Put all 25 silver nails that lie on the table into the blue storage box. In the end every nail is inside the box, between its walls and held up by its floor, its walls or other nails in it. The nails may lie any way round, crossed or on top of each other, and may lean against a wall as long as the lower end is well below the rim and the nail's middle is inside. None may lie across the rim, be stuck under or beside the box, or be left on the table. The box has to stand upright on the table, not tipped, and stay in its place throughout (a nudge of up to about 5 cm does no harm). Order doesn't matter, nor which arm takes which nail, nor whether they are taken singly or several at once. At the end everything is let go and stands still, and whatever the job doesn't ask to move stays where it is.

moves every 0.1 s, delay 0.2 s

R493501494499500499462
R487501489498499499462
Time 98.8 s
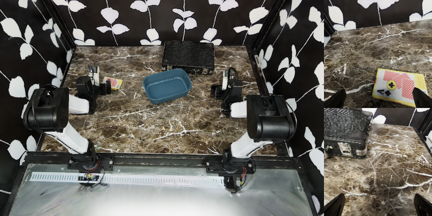C560 R576695393511547588599488494094 L414694403498541591599512497095

R474502477492497495480
R465499469488496491500
R461499464483494488500
R465506461478494485500
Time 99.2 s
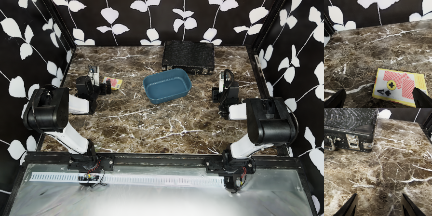C560 R570697389509551586599485499057 L414694403498541591599512497095

R470511460473493483500
R471509460471492482500
R470508457468488482500
R468507453466485481500
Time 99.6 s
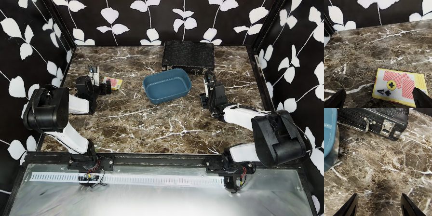C560 R554697379505566575595474516057 L414694403498541591599512497095

R462510446461479481500
R457514438457474480500
R451515429454470484500
R447513423453467487500
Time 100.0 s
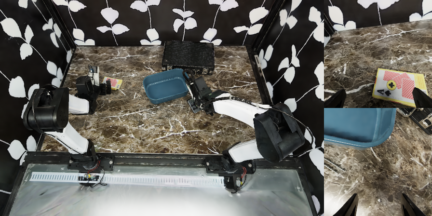C560 R539697369503585553584469544057 L414694403498541591599512497095

R452510426459471491500
R458506432466475495500
R472503446476484497500
R479500459483491498500
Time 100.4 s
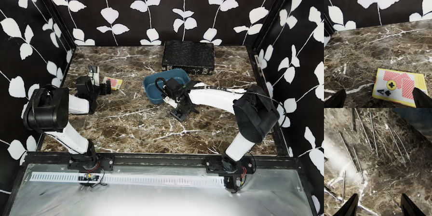C560 R519701351502599517562486577057 L414694403498541591599512497095

R487498473490496498500
R491498481493498498500
R496497488495500498500
R499498492496501498500
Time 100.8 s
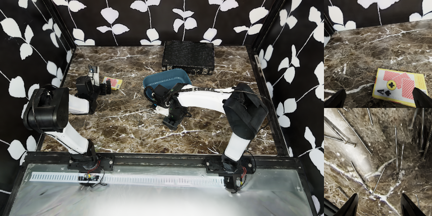C560 R511702341501600502552497585057 L414694403498541591599512497095

R500497494497501498500
R500497494497500498500
R500497494497500498500
R500497495497500499500
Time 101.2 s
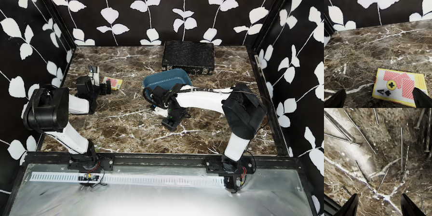C560 R511702340501600501552498585057 L414694403498541591599512497095

R500498496
R501499497
R501500498
hold
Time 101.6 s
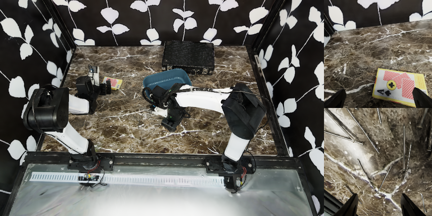C560 R510701339502600499552500585057 L414694403498541591599512497095

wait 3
R498508499
R497515498
R497522498
R500527498
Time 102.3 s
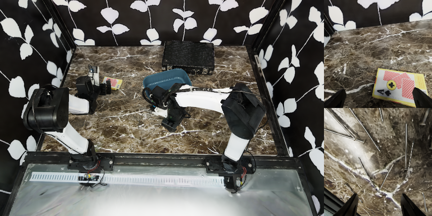C560 R510701338502600498552500585057 L414694403498541591599512497095

R502525498
R501521499
R499515500
R500513500
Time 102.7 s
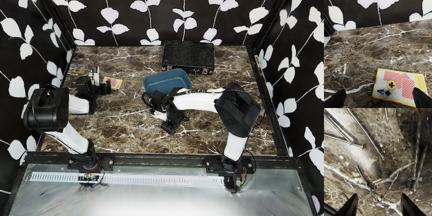C560 R510708337503600498552500585057 L414694403498541591599512497095

R501511499
R503511498
R503509498
R504507498
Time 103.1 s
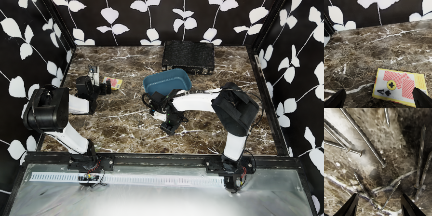C560 R509710338502600499552500585057 L414694403498541591599512497095

R504506498
R504506497
R504506497
R504505498
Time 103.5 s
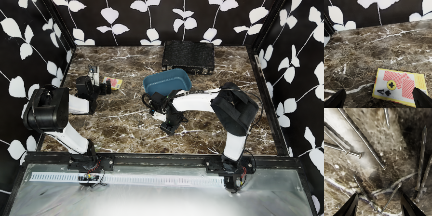C560 R509711338502600499552500585057 L414694403498541591599512497095

R503504498
R503504498
R503504498
R503504498
R503504498
R503504498
R503504498
R503504498
R503504498
R503504498
R503502498500500499460
R503501498500500499460
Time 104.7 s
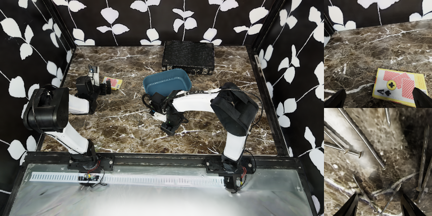C560 R509711338502600499553500585057 L414694403498541591599512497095

R503501497499500499462
R503501498499500499482
R503501498499500499494
R503501498499500499495
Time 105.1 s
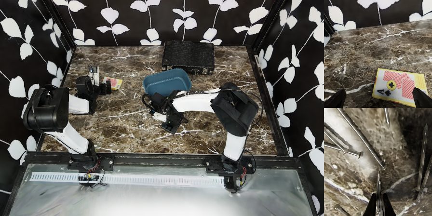C560 R509711338502600499553500585006 L414694403498541591599512497095

R503495498499499499495
R503490498
R500474509499495500495
R497458520499491502495
R489446545500483505495
R486443564500477507495
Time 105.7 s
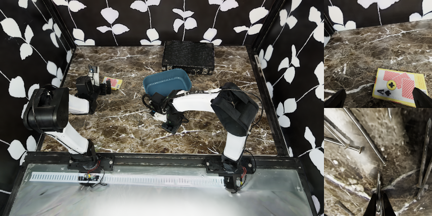C560 R510709338503600498551500586005 L414694403498541591599512497095

R487450571502470508495
R490459568503465508495
R490463564511463512495
R487461567519462516495
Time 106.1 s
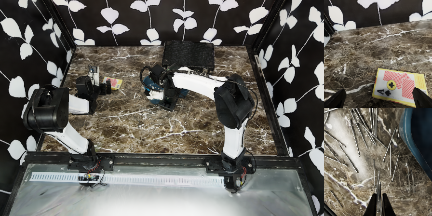C560 R504693360493600501536501593005 L414694403498541591599512497095

R485472564521465516495
R480483566522469515495
R481514552511470507495
R484539538501471500495
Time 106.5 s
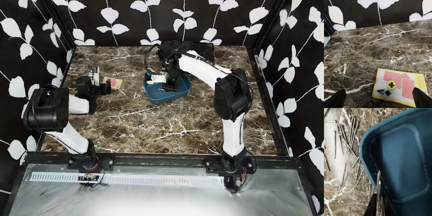C560 R503684381479597511507490599005 L414694403498541591599512497095

R488549522494473495495
R494548508489477493495
R499532500491483495495
R501518499494489498495
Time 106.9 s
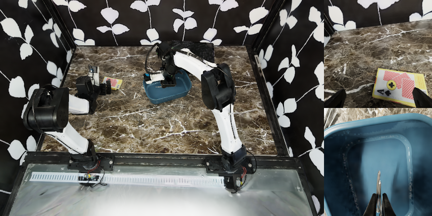C560 R499699393478597504482492598005 L414694403498541591599512497095

R502506498497493500495
R500501501499496501495
R499498503
R499498504
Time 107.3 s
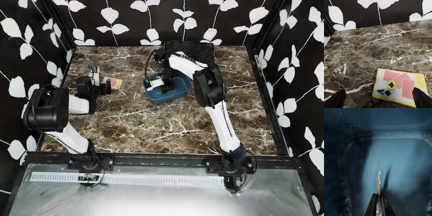C560 R499708391482598494472500596005 L414694403498541591599512497095

R500497504
R500497504
R499496504
R499496504
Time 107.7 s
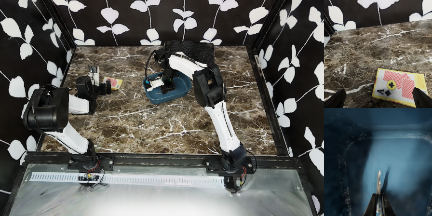C560 R499708391483598494471501596005 L414694403498541591599512497095

R499496503
R500498502
hold
hold
